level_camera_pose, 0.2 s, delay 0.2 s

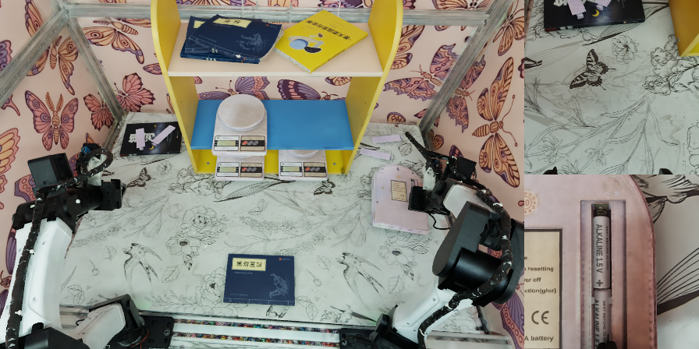R 456 801 454, 8 89 45, 98 1 -20, 0. L -378 648 410, 4 72 69, 100 0 -5, 60. Camera 848, 0 82 57, 100 1 0
R614700363508589545598501480000 L406662352504572569600500495060

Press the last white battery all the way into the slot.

R614701364508589544598501481000
